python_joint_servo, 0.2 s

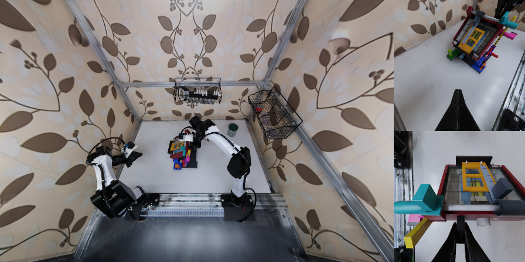R joints 37 108 107 -73 -20 -47, 294 -9 211, 1 44 -90, 100 -4 0, 12. L joints 40 67 60 -81 56 87, 223 316 225, 56 -61 -56, -74 -68 0, 0. Camera -140 -64 896, 64 2 -77, 1 -100 -2
right.servo_j([0.652, 1.884, 1.876, -1.268, -0.346, -0.828])
right.gripper.move(0.012)
left.servo_j([0.705, 1.166, 1.046, -1.418, 0.974, 1.526])
left.gripper.move(0.000)

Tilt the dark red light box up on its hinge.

right.servo_j([0.679, 1.957, 2.019, -1.373, -0.304, -0.813])
right.gripper.move(0.000)
